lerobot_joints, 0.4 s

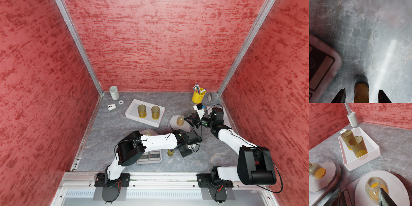R joints 1 78 38 9 -54 -6, 338 -167 174, 51 80 -31, 75 -59 -30, 47. L joints -70 118 90 -39 0 0, 161 -149 61, 13 -36 -92, -94 -33 0, 40. Camera -129 55 872, 65 0 -76, 0 -100 0
{"right_j1.pos": 0.6, "right_j2.pos": 78.0, "right_j3.pos": 38.4, "right_j4.pos": 9.4, "right_j5.pos": -53.6, "right_j6.pos": -5.9, "right_grip.pos": 53, "left_j1.pos": -70.0, "left_j2.pos": 118.0, "left_j3.pos": 90.3, "left_j4.pos": -39.3, "left_j5.pos": 0.2, "left_j6.pos": 0.1, "left_grip.pos": 45}

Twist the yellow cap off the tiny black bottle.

{"right_j1.pos": 0.6, "right_j2.pos": 78.0, "right_j3.pos": 38.4, "right_j4.pos": 9.4, "right_j5.pos": -53.6, "right_j6.pos": -5.9, "right_grip.pos": 52, "left_j1.pos": -70.0, "left_j2.pos": 118.5, "left_j3.pos": 89.3, "left_j4.pos": -38.8, "left_j5.pos": 0.0, "left_j6.pos": 0.0, "left_grip.pos": 44}
